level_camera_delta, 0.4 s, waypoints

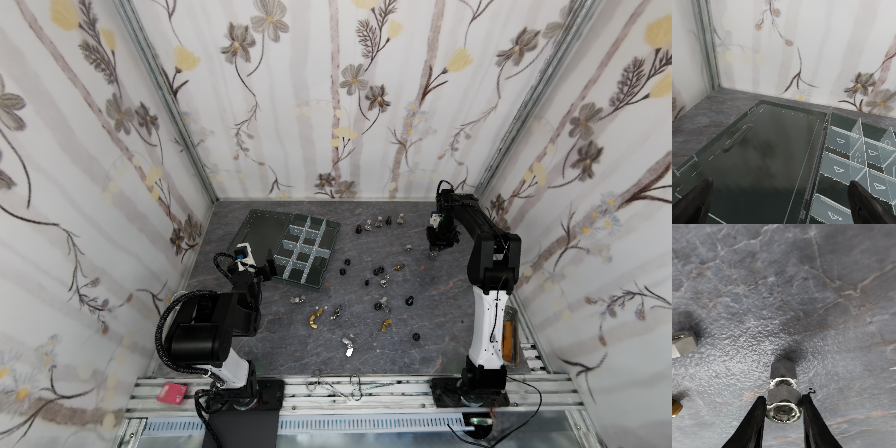R 384 850 586, 0 100 -1, 100 0 -2, 24. L -250 775 499, -11 16 98, 98 -12 13, 93. Camera 907, 1 77 63, 100 -2 0

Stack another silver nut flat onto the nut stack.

R499509496497499500476 L500500500
